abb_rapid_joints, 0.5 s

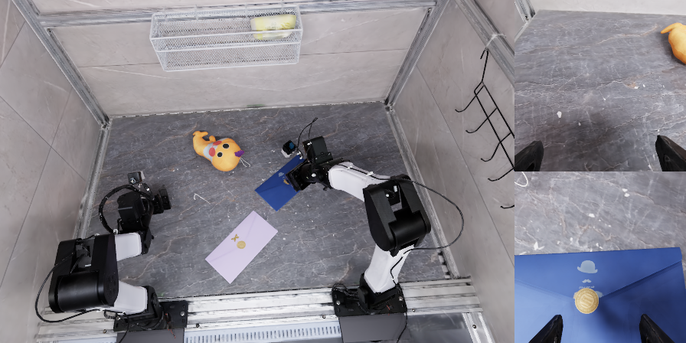R joints 18 104 60 -13 -10 -17, 405 -144 52, 45 33 -83, 60 -80 1, 63. L joints 5 86 18 40 0 -1, 366 338 70, 88 8 -48, 10 -99 2, 90. Camera -116 1 958, 51 -2 -86, -6 -100 -2
T_ROB_R: MoveAbsJ [18.0,104.4,59.8,-12.6,-10.3,-16.7], vmax, fine, tool0;
T_ROB_R: g_MoveTo 62.6;
T_ROB_L: MoveAbsJ [5.4,86.1,17.9,40.0,0.1,-0.8], vmax, fine, tool0;
T_ROB_L: g_MoveTo 90.2;

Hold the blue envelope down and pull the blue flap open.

T_ROB_R: MoveAbsJ [18.5,104.9,60.8,-13.8,-11.0,-17.6], vmax, fine, tool0;
T_ROB_R: g_MoveTo 61.6;
